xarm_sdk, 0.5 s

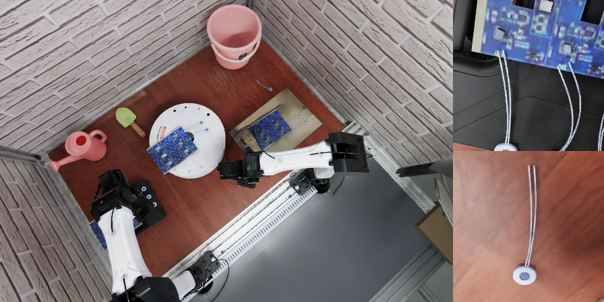R 166 -85 55, -1 -2 -100, 63 -78 1, 36. L 314 284 110, -1 8 -100, 98 20 0, 36. Camera 145 41 918, 17 -14 -98, -63 -78 0
right.set_servo_cartesian([165.9, -84.8, 54.8, 179.7, 1.3, 39.0])
right.set_gripper_position(340)
left.set_servo_cartesian([314.1, 283.7, 109.6, 179.9, -4.6, 101.6])
left.set_gripper_position(342)

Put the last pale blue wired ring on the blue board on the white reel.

right.set_servo_cartesian([166.8, -83.3, 55.3, 180.3, 0.2, 38.5])
right.set_gripper_position(342)
left.set_servo_cartesian([314.0, 283.6, 109.7, 179.9, -4.7, 101.6])
left.set_gripper_position(339)
